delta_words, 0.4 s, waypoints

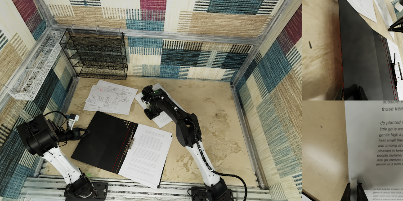R 32 951 533, -6 100 6, 83 2 56, 8. L -346 943 422, 77 49 42, 62 -73 -28, 18. Camera 967, 2 82 57, 100 -3 0

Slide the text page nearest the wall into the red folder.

R right 29 up 46 away 13 tipaway 1 tipright 1 close 8 L right 0 tipaway 0 close 4
